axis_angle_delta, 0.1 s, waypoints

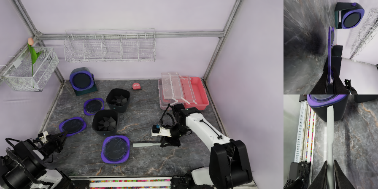R 172 -164 111, -20 57 -80, 97 1 -23, 13. L 257 370 70, 86 -41 -29, 28 -9 95, 5. Camera -121 -59 855, 64 -1 -77, -2 -100 -1

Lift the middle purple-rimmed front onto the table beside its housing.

right position: -1.0 -0.4 -1.1; rotation: -0.53 0.84 0.16 2.9; gripper: 0.0
left position: -0.2 -0.5 -1.2; rotation: 0.73 -0.36 -0.58 0.9; gripper: 0.0
